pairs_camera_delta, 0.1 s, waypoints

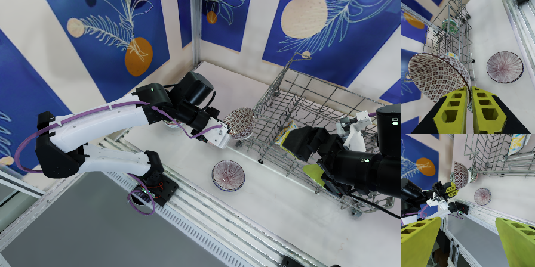R 206 51 399, -41 -6 91, 70 61 36, 89. L 75 3 578, 74 38 55, -52 85 11, 5. Camera 708, 0 -58 -82

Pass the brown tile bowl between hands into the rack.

R: position x=+0 y=+0 z=+0 rotation rx=+0.2 ry=+0.3 rz=-0.4 grip=+1 | L: position x=+25 y=+7 z=-44 rotation rx=+3.9 ry=+13.0 rz=-3.0 grip=-5
